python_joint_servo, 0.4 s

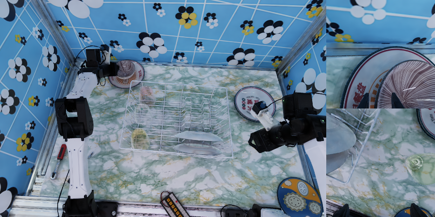R joints -1 75 76 -78 -7 -26, 253 -292 218, 22 11 -97, 42 -91 -1, 70. L joints 6 150 126 -19 19 -3, 666 312 58, 71 -27 -66, -12 -96 26, 27. Camera 10 39 865, 47 1 -88, 5 -100 1
right.servo_j([-0.022, 1.313, 1.331, -1.367, -0.116, -0.458])
right.gripper.move(0.070)
left.servo_j([0.098, 2.617, 2.195, -0.333, 0.335, -0.051])
left.gripper.move(0.027)

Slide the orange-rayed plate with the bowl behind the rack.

left.servo_j([0.132, 2.464, 2.135, -0.402, 0.383, -0.134])
left.gripper.move(0.028)
